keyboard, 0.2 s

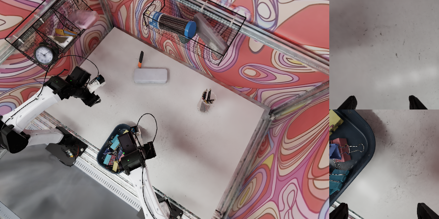R -102 887 86, 7 96 27, 97 -13 20, 75. L -360 901 356, 21 96 18, 68 -1 -73, 56. Camera 1037, 0 95 30, 100 0 0

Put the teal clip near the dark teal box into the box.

R> d29 f2 s4 j2
